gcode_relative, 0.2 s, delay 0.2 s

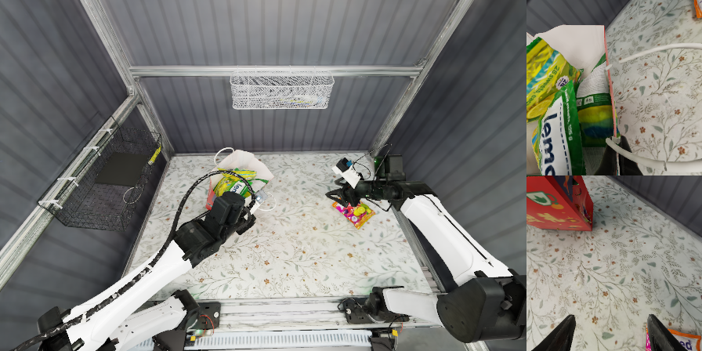R 342 -197 230, 49 61 -63, 77 -64 -2, 64. L 277 108 235, 74 -34 -58, -64 -62 -45, 2. Camera -51 62 797, 63 -1 -78, -3 -100 0

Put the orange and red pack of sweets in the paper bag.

T1 G91 G1 X0.9 Y-18.0 Z-11.2 A-0.5 B0.3 C-1.7 S63.5
T2 G91 G1 X0.0 Y0.0 Z0.0 A0.0 B0.0 C0.0 S0.0
